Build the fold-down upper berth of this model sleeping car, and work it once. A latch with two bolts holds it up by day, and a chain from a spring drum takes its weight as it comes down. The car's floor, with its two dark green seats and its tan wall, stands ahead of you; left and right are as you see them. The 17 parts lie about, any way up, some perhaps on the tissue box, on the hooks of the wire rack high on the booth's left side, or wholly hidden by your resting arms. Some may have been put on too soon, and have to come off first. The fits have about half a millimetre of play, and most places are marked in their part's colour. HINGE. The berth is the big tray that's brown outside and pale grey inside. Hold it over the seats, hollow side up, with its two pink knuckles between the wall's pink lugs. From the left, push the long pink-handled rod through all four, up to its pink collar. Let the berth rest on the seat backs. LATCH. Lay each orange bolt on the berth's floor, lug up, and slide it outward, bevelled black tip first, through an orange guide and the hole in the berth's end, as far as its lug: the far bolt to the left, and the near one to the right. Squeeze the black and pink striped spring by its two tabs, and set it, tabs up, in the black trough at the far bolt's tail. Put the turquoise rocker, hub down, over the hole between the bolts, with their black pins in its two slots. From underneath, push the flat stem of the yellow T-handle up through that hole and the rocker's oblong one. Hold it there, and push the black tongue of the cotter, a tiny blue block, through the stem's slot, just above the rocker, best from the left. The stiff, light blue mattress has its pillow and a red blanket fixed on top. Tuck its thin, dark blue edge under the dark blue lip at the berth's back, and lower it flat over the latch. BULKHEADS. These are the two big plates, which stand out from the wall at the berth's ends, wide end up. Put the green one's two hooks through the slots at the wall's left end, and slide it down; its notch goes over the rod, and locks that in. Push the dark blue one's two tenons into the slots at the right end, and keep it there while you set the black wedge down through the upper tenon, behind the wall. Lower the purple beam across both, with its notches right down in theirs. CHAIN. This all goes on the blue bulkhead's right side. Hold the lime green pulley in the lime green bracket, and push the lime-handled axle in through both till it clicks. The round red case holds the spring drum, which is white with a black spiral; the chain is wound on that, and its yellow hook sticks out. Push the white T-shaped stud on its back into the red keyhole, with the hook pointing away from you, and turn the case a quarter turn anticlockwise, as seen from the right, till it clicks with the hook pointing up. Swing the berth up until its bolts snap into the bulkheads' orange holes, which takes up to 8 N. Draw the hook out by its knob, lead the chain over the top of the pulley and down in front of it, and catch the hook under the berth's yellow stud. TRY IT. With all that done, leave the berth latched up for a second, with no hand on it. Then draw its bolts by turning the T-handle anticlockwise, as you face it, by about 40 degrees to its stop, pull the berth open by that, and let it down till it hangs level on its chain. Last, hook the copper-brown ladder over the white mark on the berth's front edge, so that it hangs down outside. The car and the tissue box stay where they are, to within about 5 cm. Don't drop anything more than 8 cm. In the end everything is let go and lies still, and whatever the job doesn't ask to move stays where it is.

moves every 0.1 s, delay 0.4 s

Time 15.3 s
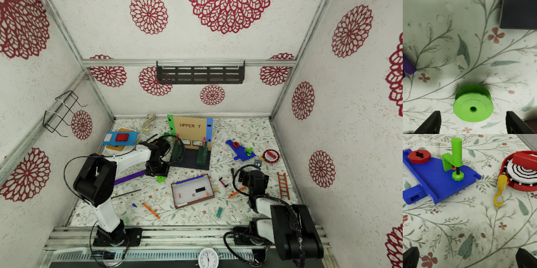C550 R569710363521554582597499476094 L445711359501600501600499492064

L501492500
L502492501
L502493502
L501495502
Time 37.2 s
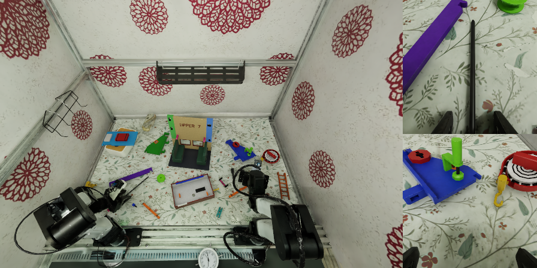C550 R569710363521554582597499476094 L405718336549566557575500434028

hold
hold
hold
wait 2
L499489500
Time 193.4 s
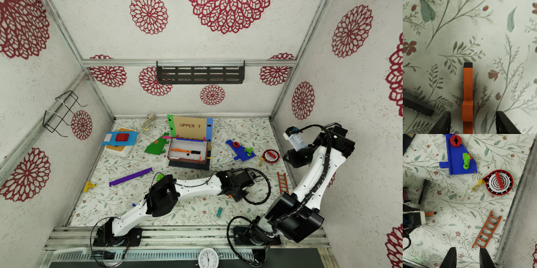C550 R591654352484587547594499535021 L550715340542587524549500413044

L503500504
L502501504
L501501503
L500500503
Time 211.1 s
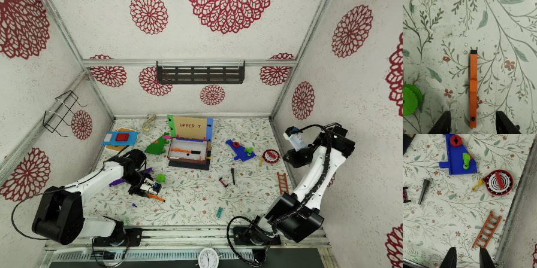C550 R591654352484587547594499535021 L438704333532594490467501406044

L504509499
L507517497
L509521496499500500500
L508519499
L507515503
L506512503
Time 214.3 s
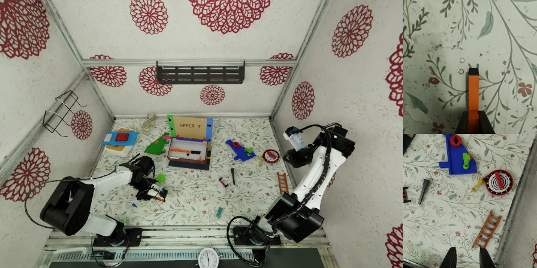C550 R591654352484587547594499535021 L443716331532594488467500406009

L500477499
L501467500
L502459503503501499492
L501469501
L500481498
L499491497
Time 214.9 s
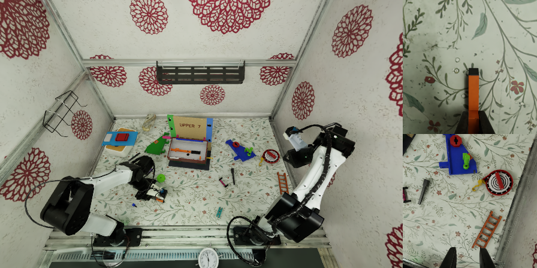C550 R591654352484587547594499535021 L442714330531594486467497406009

L500493500
L501493503
L502493504503500498492
L502494504503500498492
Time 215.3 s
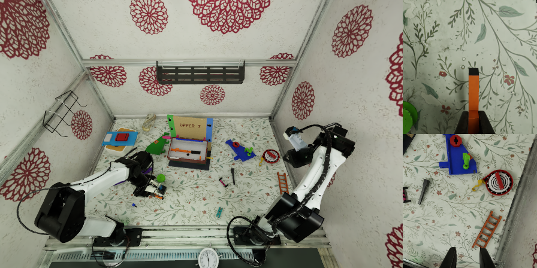C550 R591654352484587547594499535021 L442707331531594487467497406009

L502495504503500499492
L502497503
L501499502
hold
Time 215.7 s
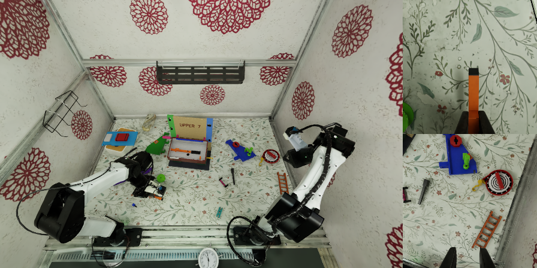C550 R591654352484587547594499535021 L442706330531594486467497406009

hold
hold
L516488512502497499492
L533475523504495499492
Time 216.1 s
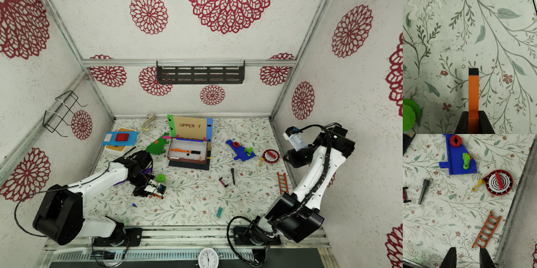C550 R591654352484587547594499535021 L443705331531594488467499406009

L548465530506492499492
L551464529504489500492
L547468527502486501492
L544470530501485501492
L536477531501486502492
L529483531501487502492
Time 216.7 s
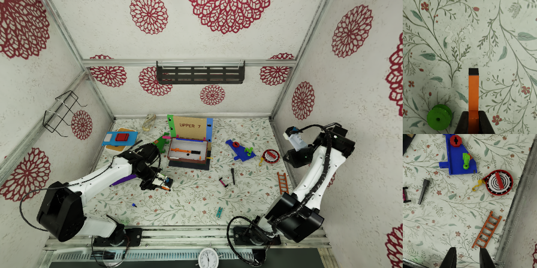C550 R591654352484587547594499535021 L454695338535594496467508406009

L524487529500489503492
L515495519499492503492
L514495522500493503492
L514495525500494503492
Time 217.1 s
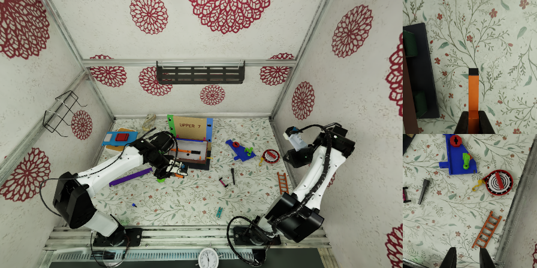C550 R591654352484587547594499535021 L469683348537593503476513404009

L516495527501494502492
L515496529501495501492
L511498527500495502492
L508501521499496502492
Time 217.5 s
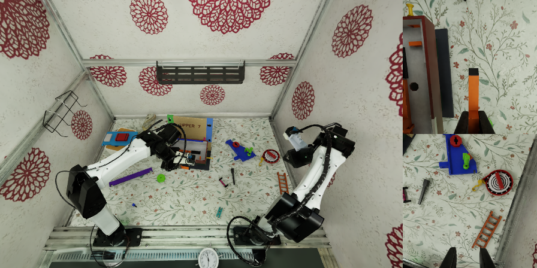C550 R591654352484587547594499535021 L475678356535593507483514402009

L507503521499496502492
L504505519499496503492
L505504522500496502492
L502511519500496502492
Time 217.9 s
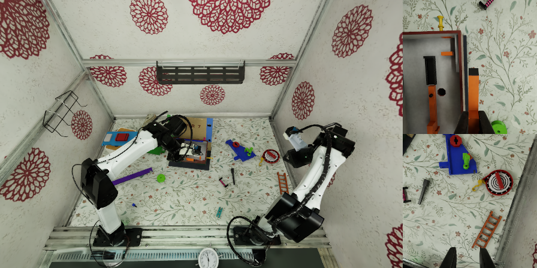C550 R591654352484587547594499535021 L481674365536593510485516402009

L499516514499497502492
L498518511499497502492
L499519511499497502492
L500520512500497501492
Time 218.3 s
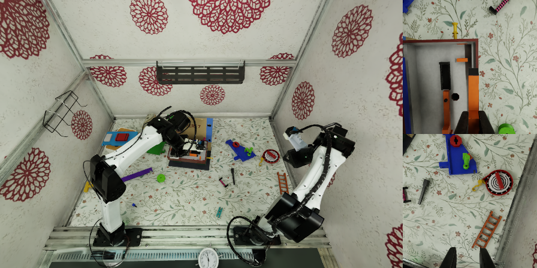C550 R591654352484587547594499535021 L484673369536593511486517402009

L500522512500497501492
L500524512499497501492
L500520511
L500517510
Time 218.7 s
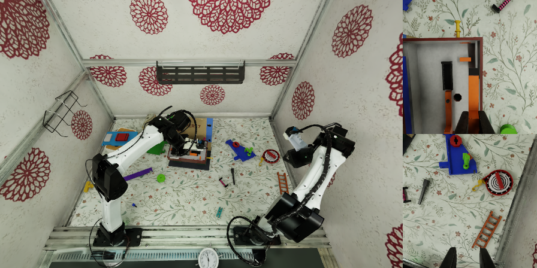C550 R591654352484587547594499535021 L484674371535593511486517402009

L499515508
L499515508
L498515507
L498513506
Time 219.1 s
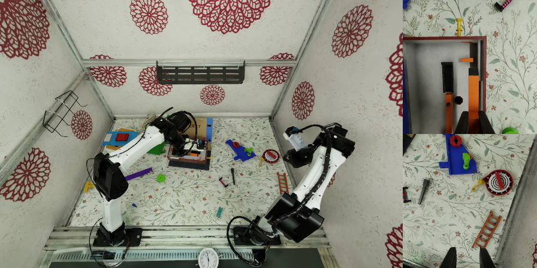C550 R591654352484587547594499535021 L484677372535593511487517402009

L499508504
L500502503
hold
hold
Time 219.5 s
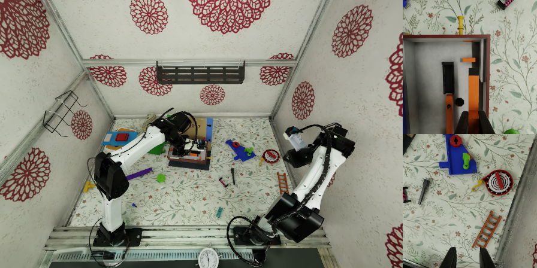C550 R591654352484587547594499535021 L484679373535593511488516402009

hold
hold
L500503500
L500507501
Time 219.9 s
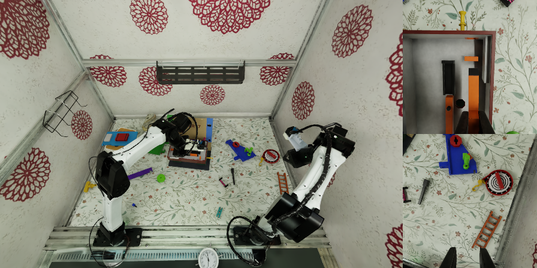C550 R591654352484587547594499535021 L484681374534593511489516402009

L501511502501501500492
L501513503
L501512504
L502509505
L502508505
L502509504
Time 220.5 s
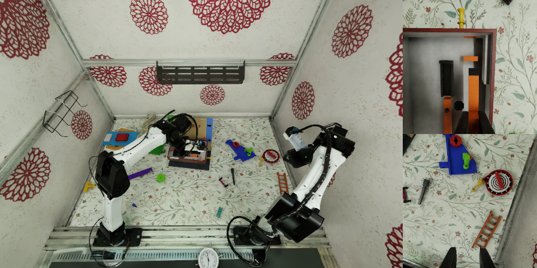C550 R591654352484587547594499535021 L484683374534594511489515402009

L501510503
L501511503
L501508502
L501505502
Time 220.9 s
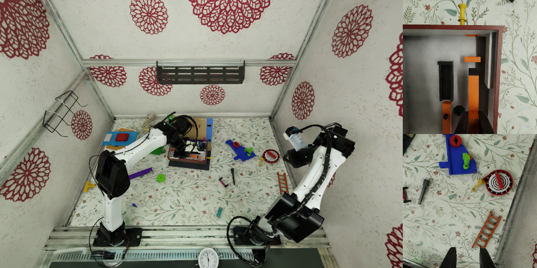C550 R591654352484587547594499535021 L484686375534593512489516402009

L500502501
hold
hold
hold
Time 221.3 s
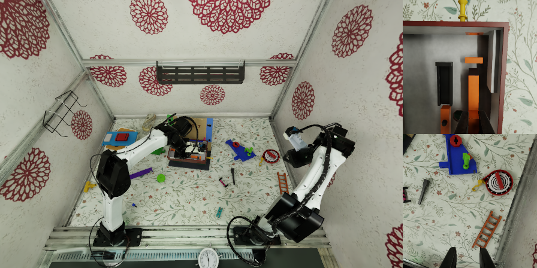C550 R591654352484587547594499535021 L484688376534593512490516402009

L500502500
L500502500
hold
hold
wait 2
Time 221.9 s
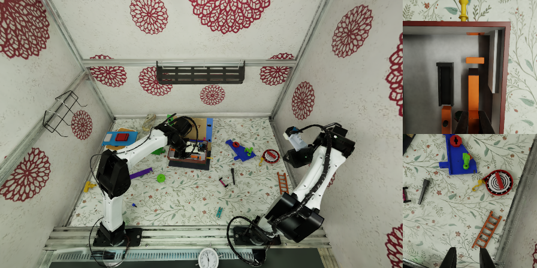C550 R591654352484587547594499535021 L484688376534593512489517402009

hold
L500501500
L500503500
L501504500
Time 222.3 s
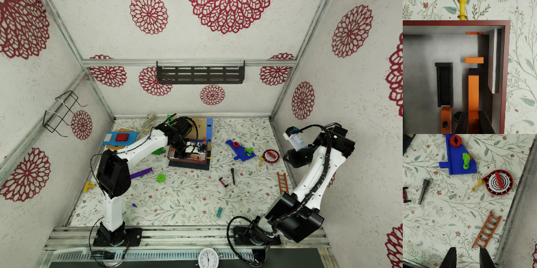C550 R591654352484587547594499535021 L484689376534593512488517402009

L501504500
L501502500500501500514
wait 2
L501499500500500500491
L501499500500500499491
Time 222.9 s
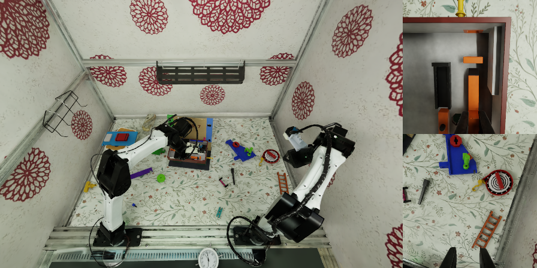C550 R591654352484587547594499535021 L484690376534593511488516402010

L501499500500500499495
hold
hold
hold
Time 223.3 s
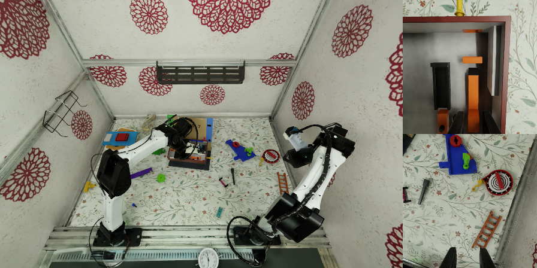C550 R591654352484587547594499535021 L484690376534593511488516402016

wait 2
L500499500500500500487
L500500499500500500487
L500500499500500500492
L500500499500500500492
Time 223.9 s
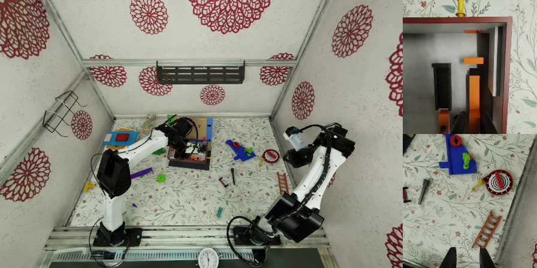C550 R591654352484587547594499535021 L484690376534593512488517402013

L500499499500500500492
L501500499
L503500499
L503500499
L504500499
L504499499
L504499499
L504499500
L504499500
L503499500
L502499501
L502499501
L502499500
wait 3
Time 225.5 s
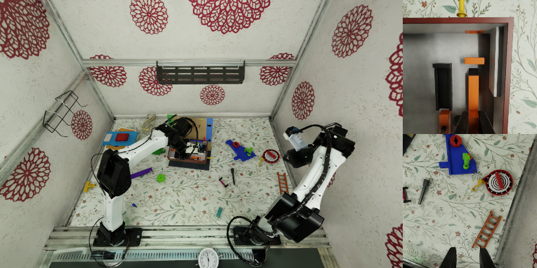C550 R591654352484587547594499535021 L485690376534593512488517402009

hold
hold
L501499501
L504499500
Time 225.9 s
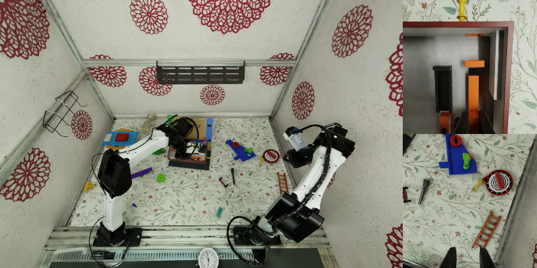C550 R591654352484587547594499535021 L485690376534593512488516402009

L504500499
L503501499
L502502498
L501502499
L501502500
L501502501
L502501501
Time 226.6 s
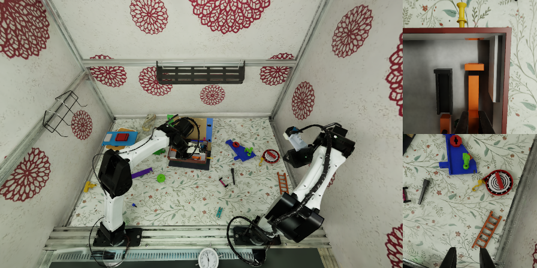C550 R591654352484587547594499535021 L486690376534593512488517402009

L502501502
L502500501
L502499501
hold
L502499500
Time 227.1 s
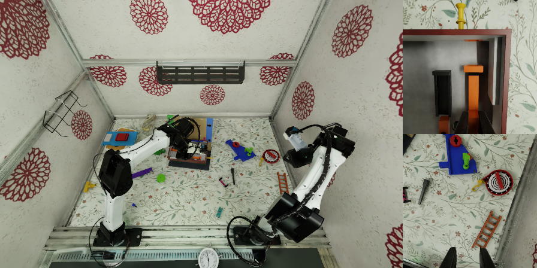C550 R591654352484587547594499535021 L487690376534593512488516402009

hold
hold
hold
hold
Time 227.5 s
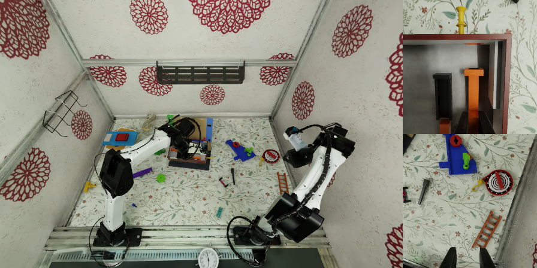C550 R591654352484587547594499535021 L487690376534593512488517402009

L505500500
L509500500
L513500499
L514500498
L510499498500498499492
L507500498499496499492
L505500500500498499492
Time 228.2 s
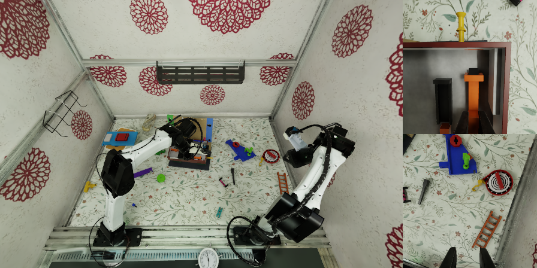C550 R591654352484587547594499535021 L489690376534593512488517402009

L505499500500501499492
L506499501500503500492
L506499501500505500492
L506499500500503500492
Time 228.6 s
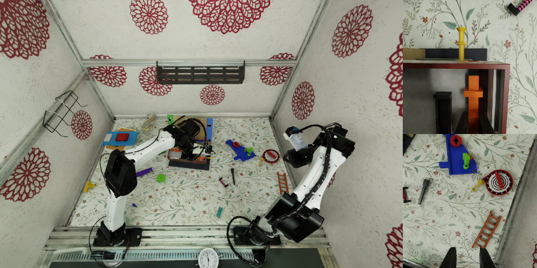C550 R591654352484587547594499535021 L493690375534593512489517402009

L505500499500500499492
L506499499
L508499499
L508499499
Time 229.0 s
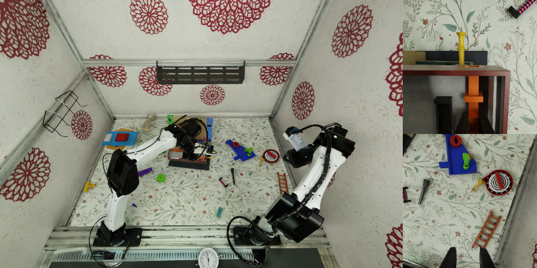C550 R591654352484587547594499535021 L494690375534593511489516402009

L509499500
L506499500
L504499500
L503500500
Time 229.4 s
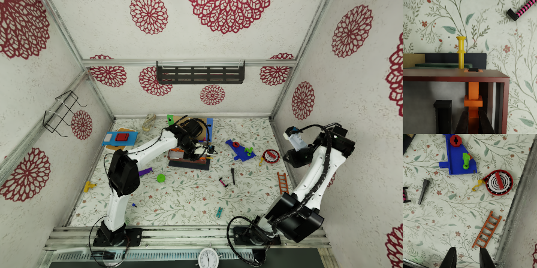C550 R591654352484587547594499535021 L495690375534593511489516402009

L503499500
L503499500
L503499500
L503499500
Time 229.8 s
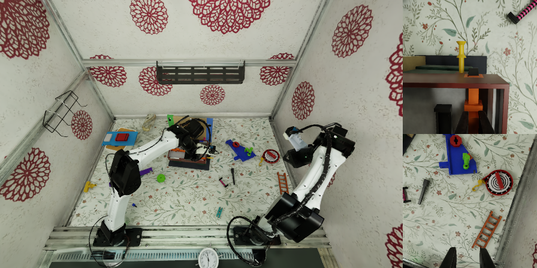C550 R591654352484587547594499535021 L496690375534593511489516402009

L503499500
L503500500
L503499500
L503499500
L503500500
L503499500
L503499500
L503499500
L503499500
L502500500
L502500500
L502500500
L502500500
L502499500
L502500500
L502500500
L502500500
L502500500
L501500500
L499500500
L499500500500500500514
L499500500500500500506
hold
L490503500499498503500
L484505501498497505500
L484505500498497505500
L486505499498498505500
L486494498498498505500
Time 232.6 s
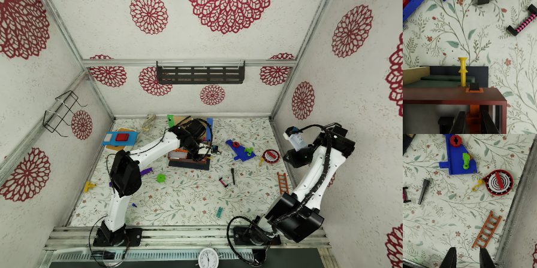C550 R591654352484587547594499535021 L501689374538592513487519403015

L488481497499498504500
L492469496
L496461495
L497471496
